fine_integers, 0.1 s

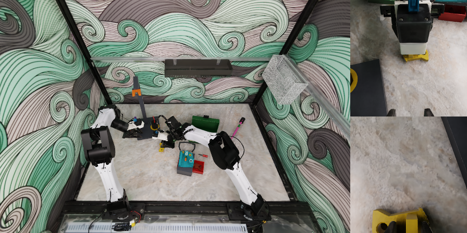R 360 135 28, 2 61 -79, 100 -4 -1, 25. L 370 258 127, -2 -74 -67, -100 4 -1, 29. Camera -123 49 879, 64 1 -77, 0 -100 0
36002,13547,2770,-18879,-17998,-6281,2526,37026,25816,12698,16847,-17707,7588,2918

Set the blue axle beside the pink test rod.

36515,13952,3238,-18679,-18032,-6600,2648,37034,25812,12672,16833,-17701,7577,2982
